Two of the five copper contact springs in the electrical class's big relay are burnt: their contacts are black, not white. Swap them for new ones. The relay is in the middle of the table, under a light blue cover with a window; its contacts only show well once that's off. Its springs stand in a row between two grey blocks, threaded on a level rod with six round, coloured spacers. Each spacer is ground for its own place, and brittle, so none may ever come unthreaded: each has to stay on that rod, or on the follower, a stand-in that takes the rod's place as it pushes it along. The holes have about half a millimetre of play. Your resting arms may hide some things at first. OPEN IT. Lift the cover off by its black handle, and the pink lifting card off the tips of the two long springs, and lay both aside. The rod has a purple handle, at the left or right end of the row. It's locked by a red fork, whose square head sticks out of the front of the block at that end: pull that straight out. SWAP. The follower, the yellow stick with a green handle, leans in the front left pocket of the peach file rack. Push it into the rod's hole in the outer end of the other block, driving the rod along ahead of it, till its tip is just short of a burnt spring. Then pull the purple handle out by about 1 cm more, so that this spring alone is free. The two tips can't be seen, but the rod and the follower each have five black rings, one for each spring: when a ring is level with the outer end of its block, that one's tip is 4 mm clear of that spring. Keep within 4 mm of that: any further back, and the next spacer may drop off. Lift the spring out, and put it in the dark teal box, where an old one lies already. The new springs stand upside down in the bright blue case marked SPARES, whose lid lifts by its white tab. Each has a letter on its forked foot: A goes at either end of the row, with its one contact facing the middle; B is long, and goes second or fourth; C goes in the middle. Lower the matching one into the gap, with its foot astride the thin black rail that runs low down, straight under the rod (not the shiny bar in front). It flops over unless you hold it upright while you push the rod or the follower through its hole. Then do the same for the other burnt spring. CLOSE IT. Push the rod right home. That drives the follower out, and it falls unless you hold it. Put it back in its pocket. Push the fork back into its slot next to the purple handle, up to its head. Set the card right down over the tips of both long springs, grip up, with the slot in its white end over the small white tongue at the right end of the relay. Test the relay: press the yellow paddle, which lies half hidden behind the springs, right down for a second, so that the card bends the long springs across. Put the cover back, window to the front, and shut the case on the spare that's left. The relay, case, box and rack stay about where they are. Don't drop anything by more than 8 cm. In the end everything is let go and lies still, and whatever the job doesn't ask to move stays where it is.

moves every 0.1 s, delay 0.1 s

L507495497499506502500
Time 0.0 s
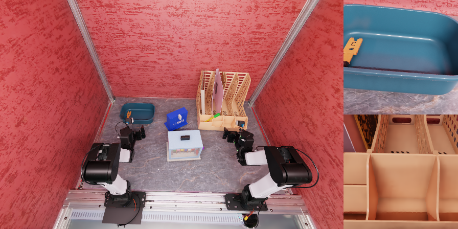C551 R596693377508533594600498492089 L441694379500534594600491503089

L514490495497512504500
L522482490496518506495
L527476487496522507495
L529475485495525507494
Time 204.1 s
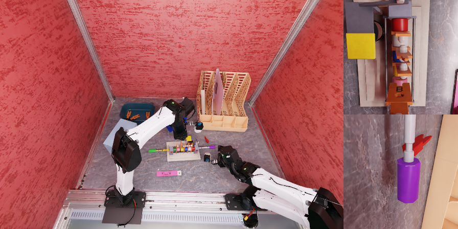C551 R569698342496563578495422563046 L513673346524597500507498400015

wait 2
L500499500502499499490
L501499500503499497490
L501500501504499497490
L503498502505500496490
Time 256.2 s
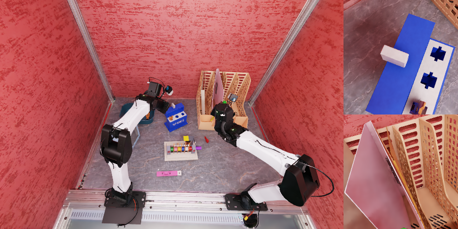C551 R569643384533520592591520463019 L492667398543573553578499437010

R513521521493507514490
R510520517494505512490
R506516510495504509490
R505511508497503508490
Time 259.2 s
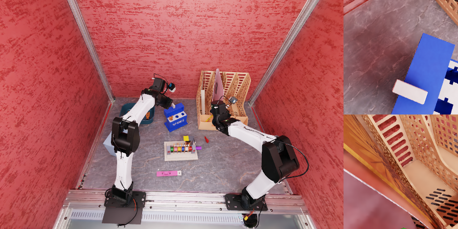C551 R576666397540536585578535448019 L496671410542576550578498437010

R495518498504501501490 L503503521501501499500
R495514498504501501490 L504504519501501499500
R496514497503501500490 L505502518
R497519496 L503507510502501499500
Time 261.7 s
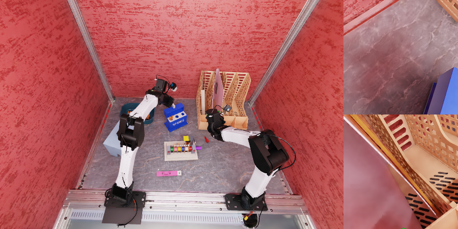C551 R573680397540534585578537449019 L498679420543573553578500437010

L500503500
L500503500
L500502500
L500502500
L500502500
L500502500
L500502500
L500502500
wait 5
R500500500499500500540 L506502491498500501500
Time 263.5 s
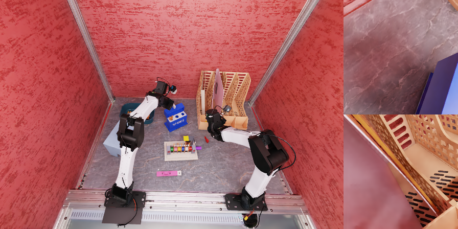C551 R573680397539534585578537450059 L499682416541576550579498438009

L519484470498500502500
R498494488499500499500 L518489470497500502500
R495489476498501499500 L516493471497500503500
R488485464498497498500 L516496472498499503500
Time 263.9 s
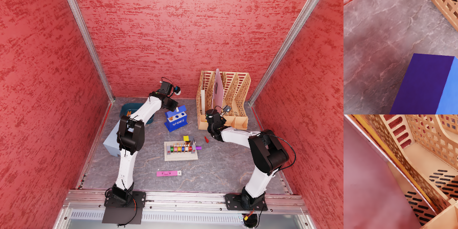C551 R573681396539535585578536449059 L504678409541578548578498438009

R484480459500494498500 L515497474
R489490464499489496500 L515499476
R495502472496485494500 L515499479
R499513477493481492494 L513502482
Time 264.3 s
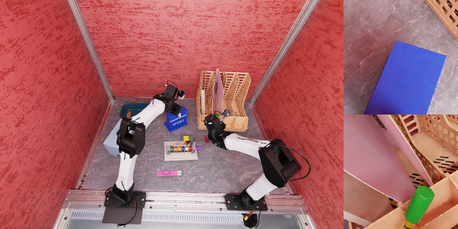C551 R567678384531537588583534456059 L509680400539580545578498437009

R497514480493478491494 L512504484502499501500
R494512480494476492493 L509505487
R492510481495476492500 L507510488501500502500
R491510480494475492495 L504510490
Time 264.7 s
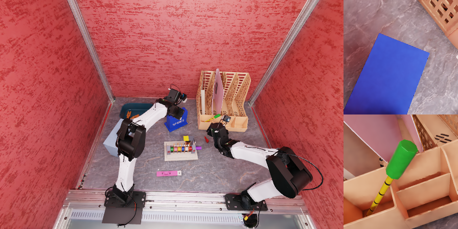C551 R568686375517545588593523470052 L512681396539579547578499438009

R490512479493474491500 L503509492
R491514477493474491495 L503510491498500502500
R492518474491474491500 L502510491497500502500
R492520473491474491494 L499498489497500503500
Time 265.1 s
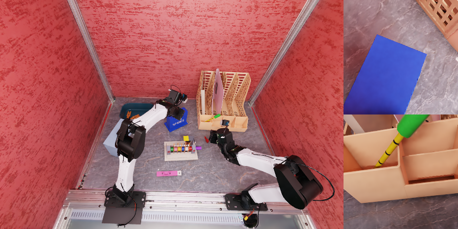C551 R567691368500552586598515491046 L512681396539579548578499438009

R492520473491474491500 L496487486496501503500
R492520473491474491495 L490479481497501502500
R492520473491473491500 L485472479499501501500
R492515477493476492495 L482468477504502497500
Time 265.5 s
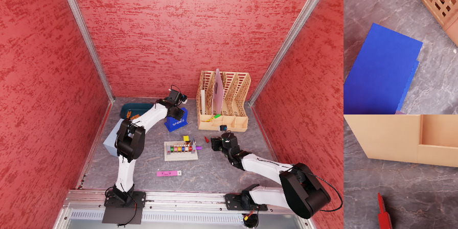C551 R566698360486561578599507512039 L511680393537581545578499438009

R493511481496479494500 L482471477506502495500
R493507486498483495500 L484478480507502495500
R495504489499486496500 L489482491508502495500
R494505496499490497500 L492485496508502496500
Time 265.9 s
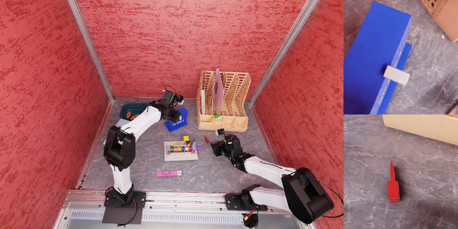C551 R565702354477566571596503529035 L506674384540579546578497437009

R494505500500493498500 L493488498507501497500
R494507503500495498500 L494488499506501498500
R493507505500496498500 L494488499506500499500
R493504507501497499500 L494488499506500499500
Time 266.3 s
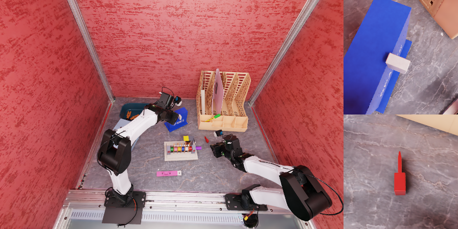C551 R564706353475569568594501534035 L503673382542577548578497437009

R493502509502498499500 L493489498506500499500
R492499510503498500500 L492489499506500499500
R492496510504498500500 L494489502505500499500
R493492510504498501500 L496489504505500499500
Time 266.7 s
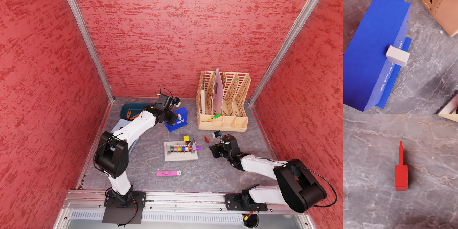C551 R564709353475571566594501534035 L502672380542576549578497437009

R494490509504498501500 L498490504505500500500
R495491508504498501500 L498491504505501500500
R495491508504498500500 L498491504504501500500
R495491508504498500500 L498491504504501500500
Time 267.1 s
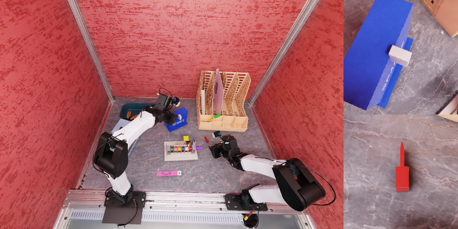C551 R564709354475571566594501535035 L501672380542576550578498437009

R496492507503499500500 L498492503504500499500
R496494506 L499493503503500499500
R498497503 L500496502
hold
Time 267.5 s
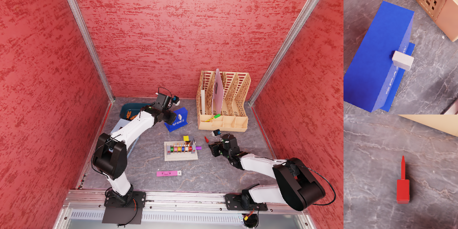C551 R563707356474569568593500536035 L501669381543574552578499437009

hold
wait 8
R498502506501500501500 L498508486497504503500
R495504513502500501500 L495516473495509505500
R495503515503501501500 L495517469494510506500
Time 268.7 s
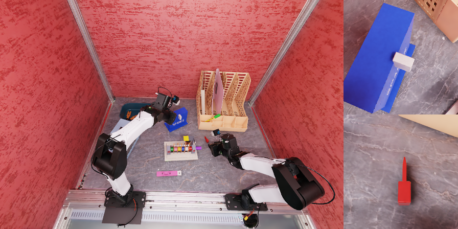C551 R562708356474569568593500536035 L501670380543574552577500436009

R495502515503501502500 L495515461494513506500
R496501515504501502500 L496510457496515505500
R496503515503501502500 L496513450496518506500
R498502511502501501500 L497509461497514504500
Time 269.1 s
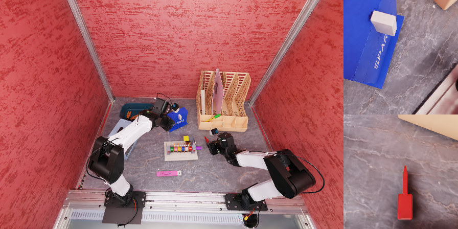C551 R561710360474569568593500536035 L497676371543579543570501429009

R498501511502502501500 L498510462496515504509
R498501511503502502500 L497513459496516505509
R498505511 L495517450495518506506
R499508509501501501493 L493518446494519507506
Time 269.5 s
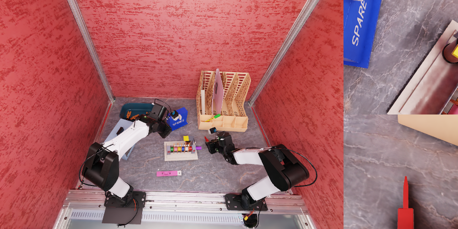C551 R560712362474568568593500536035 L495680361544583536561502421018

R499508508500501501493 L493517447495519507506
R498507508 L493517448494519507500
R499504506 L492519447494519507506
R501502504 L491519447494519507505
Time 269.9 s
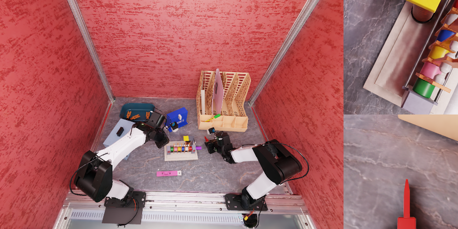C551 R559716364474569567593500536029 L492685347542587526547503412025

R501498503 L491519447494519507500
R501498502 L490519447493519507506
R501499502 L490519448493519507506
R501499502 L488520448493518508500
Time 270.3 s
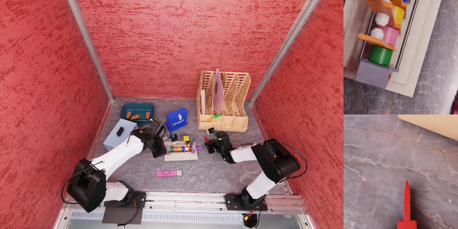C551 R559716365474569568593500536029 L489691334540590516531503405032

R502500501 L489519450494517507505
R502500501 L489517455495515507505
R502501500 L490515462496512507500
R501502499 L490513469497510507500
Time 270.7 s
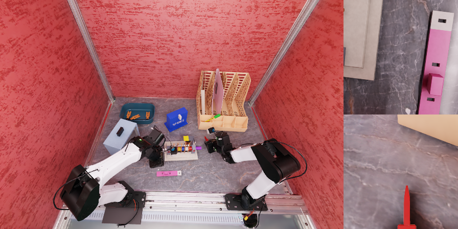C551 R559715365474568568593500536029 L486696322536593507516502401038

R501502499 L491510477497507505500
R501502499 L494511483497505504500
L497512487497504503500
L499513488497503502500
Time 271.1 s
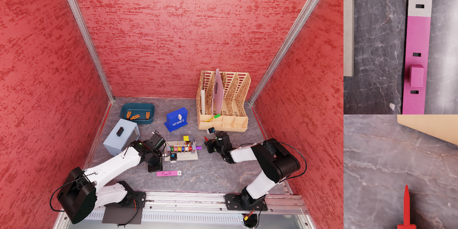C551 R559715365474568568593500536029 L485698317534594504509501400038

L500513490497503502500
L501513491497503501500
L502512491497502501500
L502512491497502501500
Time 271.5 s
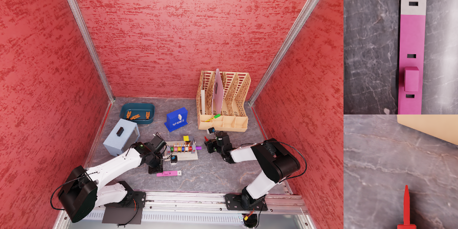C551 R559715365474568568593500536029 L485701316534594504507501400038

L501509491497502501500
L499507492497501501500
L498505492496501501500
L498505491496501502500
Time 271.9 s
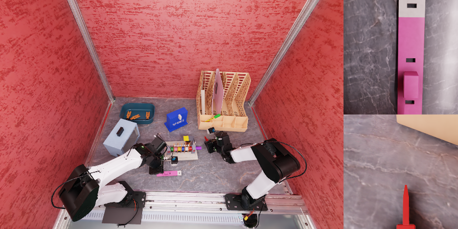C551 R559715365474568568593500536029 L486702316534594504506502400038

L498505491496501502500
L498504491496501502500
L498504492496501501500
L497503493497500501500
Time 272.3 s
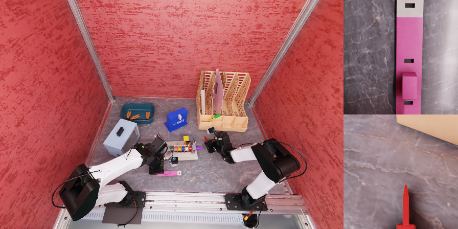C551 R559715365474568568593500536029 L486703315534594503505501400038

L498503494
L499501496
L500500498
hold
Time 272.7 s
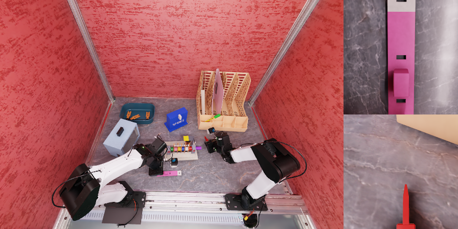C551 R559715365474568568593500536029 L486704313533595501505499400038

hold
hold
R500500500500500499478 L508505502
R500500500500500499478 L515510503501500499500
R499500500500499499491 L518516503
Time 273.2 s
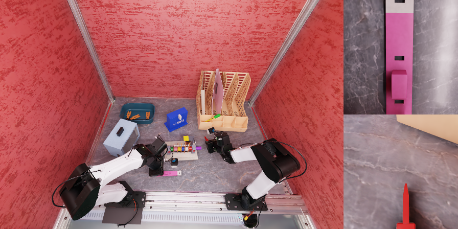C551 R559716365474568568593500536014 L487704313533595500505498400038

L517519505
R502490497498501499500 L513518506503499499494
R504480495497502499500 L511518507503499499494
R501469486497504499504 L508511508503499499500
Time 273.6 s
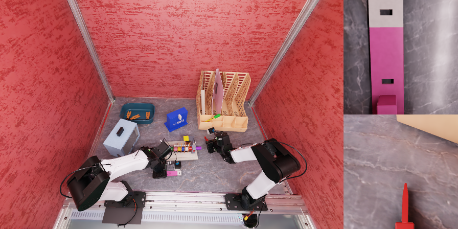C551 R559715364474569568593500536011 L490711311532595497504495400035

R497461481498506499500 L505506509504499499500
R495466483498506499500 L504501509504499499500
R494472477496506499500 L503500507504499499500
R496477472494507498500 L501501506503499500500
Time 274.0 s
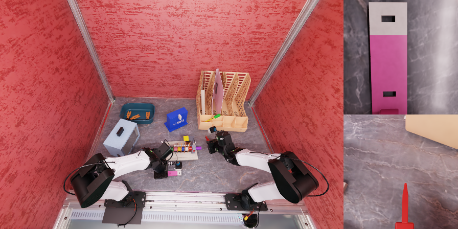C551 R557704358476570567594500533011 L492713312533594498504496400033

R495475467495507498500 L501501505
R494471466496508499500 L500500505
R495470466496509499500 L500500503
R496472466496510499500
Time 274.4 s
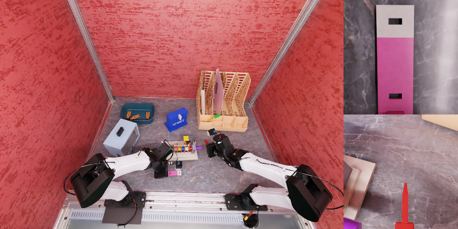C551 R553698349478573565595501532011 L492713313533594500505498400033

R496474465496511498500
R497476464496513498500
R498477466497513498500
R496481467499515498500
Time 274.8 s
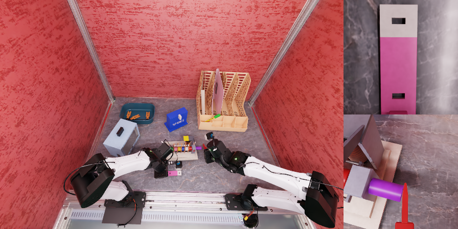C551 R547692337481576562596501528011 L492713313533594501505499400033

R492484468502517498500
R490487469503517498500
R493504482506518498500
R498518493510517498500
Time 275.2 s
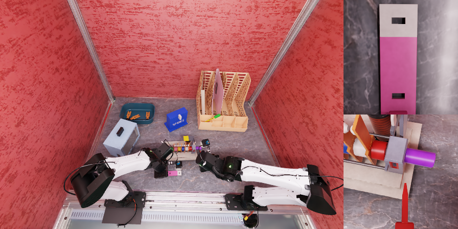C551 R539690325486577562598500522011 L492713313533594500505499400033

R499526500512516498500
R501517503511511500500
R500512510510509502500
R499508516510507504500
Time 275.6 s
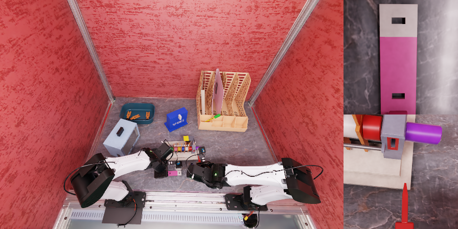C551 R538699323497574567599494510011 L492713313533594500505499400033

R499511517509505502500
R501512515508504501500
R500507513507503501500
R500502510507502501500
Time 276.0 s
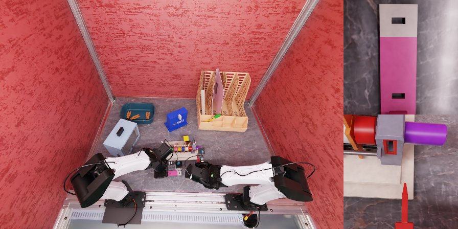C551 R537705325498571570600496507011 L492713313533594500505499400033

R498498510506502500500
R499496511505501500500
R498495512504501499500
R497494512504501500500
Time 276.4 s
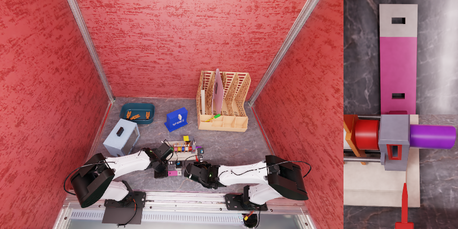C551 R536706328497570572600499506011 L492713313533594500505499400033

R496495510
R495494509503500500500
R495493507
R496492505
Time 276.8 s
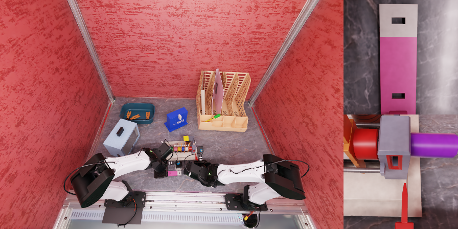C551 R535707330497569572600499505011 L492713313533595500505499400033

R497493504
R497493504
R498493504
R498494503
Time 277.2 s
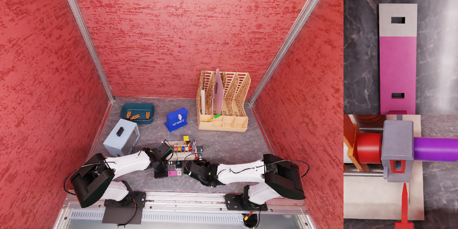C551 R535706330496569573600500505011 L492713313533595500505499400033

R500496502
R502497501
R503499501
R503499501
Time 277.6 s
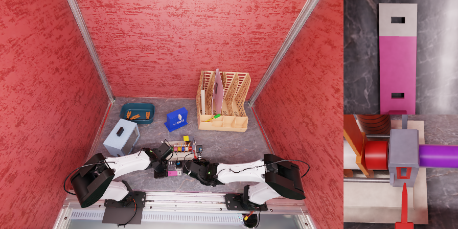C551 R534705331496568573600500506011 L492713313533595500505499400033

hold
hold
hold
hold
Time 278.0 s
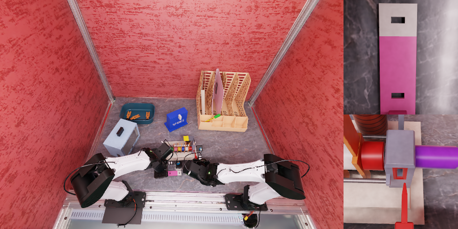C551 R535705331497568574600498505011 L492713313533595500505499400033

hold
R498499502
R496499504500499502500
R495499505
R495500503
R495501501
R495501499
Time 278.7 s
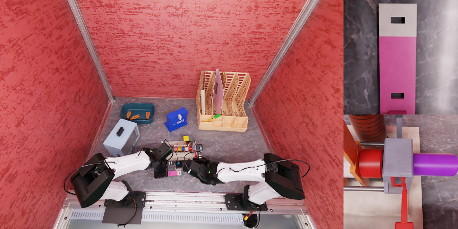C551 R535705332497567574600498505011 L492713313533595500505498400033

R495501499
R495501499
R495501499
R496502499
R497502499
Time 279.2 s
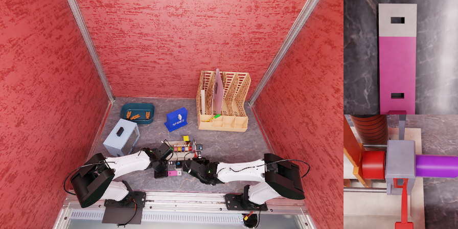C551 R534704333497567574600499505011 L492713313533595500505498400033

R498502498
R499502498
R500502499
hold
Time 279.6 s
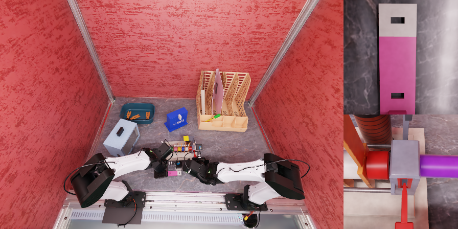C551 R533704332495567574600500506011 L492713313533595500505498400033

hold
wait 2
R500501502
R500501505
R500501505
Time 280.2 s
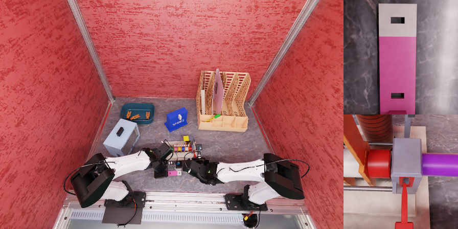C551 R533705333496568574600500506011 L492713313533595500505498400033

R499500504
R498499502
hold
hold
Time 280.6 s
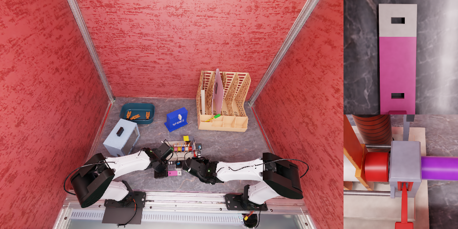C551 R533705333496568573600500506011 L492713313533595500505499400033

R499498501
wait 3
R498498504
R497498508
R496497510
R495497511
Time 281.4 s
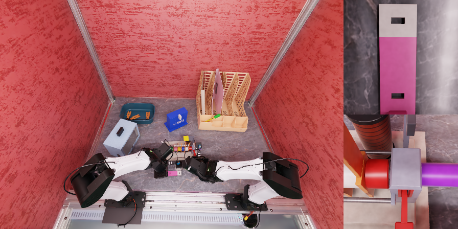C551 R533705335496568573600500506011 L492713313533595500505499400033

R495497507
R495497507
R495497508
R495497508
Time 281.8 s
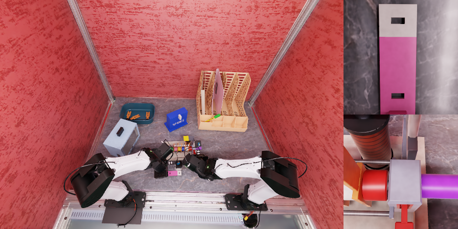C551 R533705337497568573600499506011 L492713313533595500505499400033

R497498508
R499500507
R499500506501500501500
R499500504
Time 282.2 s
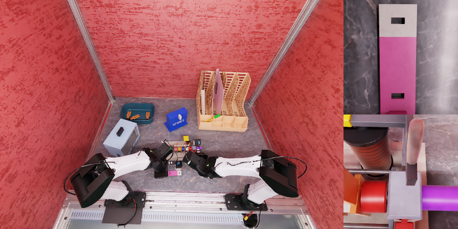C551 R533705339496569573600499506011 L492713313533595500505499400033

R499500502
R499500502
R499500502
R499500502
R499500502
R499500502
R499500502
R500500501500500500514 L500500500500500500475
R501500500500500500507 L500500500500500500475
